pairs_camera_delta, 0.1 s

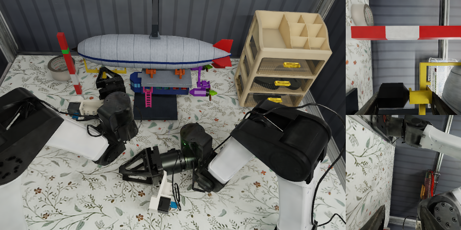R -114 142 637, -97 20 -13, 0 -53 -85, 45. L -187 -97 727, -41 -74 54, 7 -61 -79, 66. Camera 696, 5 -63 -78

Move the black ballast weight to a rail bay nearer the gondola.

R: position x=+0 y=+0 z=+0 grip=-1 | L: position x=-2 y=+1 z=+1 rotation rx=-0.7 ry=-0.4 rz=+0.1 grip=-11
